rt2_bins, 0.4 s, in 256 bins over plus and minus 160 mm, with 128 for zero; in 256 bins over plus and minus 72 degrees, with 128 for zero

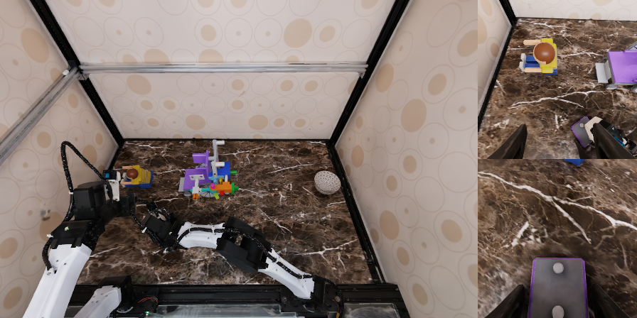R 263 247 21, 56 44 -70, 61 -79 -1, 68. L 275 325 212, 76 4 -65, 6 -100 0, 67. Camera -109 -58 888, 64 -1 -77, 0 -100 1

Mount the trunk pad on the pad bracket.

0 127 128 128 128 128 128 71 128 128 128 128 128 128 76
